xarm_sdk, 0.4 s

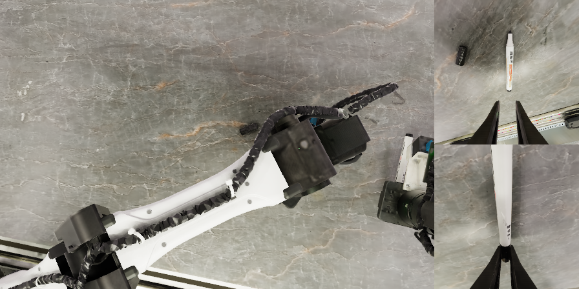R 289 -319 32, 12 -8 -99, -3 -100 8, 13. L 281 -79 76, -6 -2 -100, -43 -90 4, 24. Camera 233 9 748, 13 2 -99, 20 -98 1
right.set_servo_cartesian([289.0, -318.7, 31.7, 175.6, -6.7, -1.3])
right.set_gripper_position(125)
left.set_servo_cartesian([281.1, -79.5, 76.3, 177.5, 2.5, -25.7])
left.set_gripper_position(224)

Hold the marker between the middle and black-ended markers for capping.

right.set_servo_cartesian([265.9, -301.3, 8.9, 180.1, 1.2, 0.4])
right.set_gripper_position(0)
left.set_servo_cartesian([290.9, -107.3, 66.9, 176.9, -3.9, -23.9])
left.set_gripper_position(220)
